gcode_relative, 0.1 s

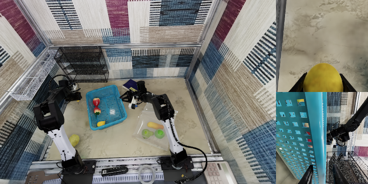R 441 47 107, -19 98 -9, 1 9 100, 34. L 497 430 65, 44 2 -90, 8 -100 2, 53. Camera -110 -75 883, 62 -1 -79, -4 -100 -2

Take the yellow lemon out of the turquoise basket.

T1 G91 G1 X0.0 Y0.0 Z0.0 A0.0 B0.0 C0.0 S33.6
T2 G91 G1 X0.3 Y0.0 Z-5.0 A0.0 B0.0 C0.0 S48.5
